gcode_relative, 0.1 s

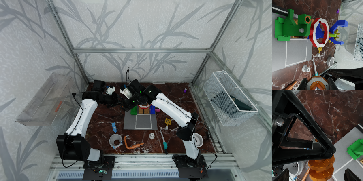R 287 121 269, 20 56 -80, 72 -64 -26, 78. L 319 154 262, 27 -74 -61, 8 -62 78, 26. Camera -111 61 894, 64 -1 -77, -1 -100 0

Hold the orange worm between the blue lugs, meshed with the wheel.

T1 G91 G1 X-0.3 Y0.5 Z-1.8 A0.0 B0.0 C0.0 S78.4
T2 G91 G1 X0.0 Y0.0 Z0.0 A0.0 B0.0 C0.0 S0.0
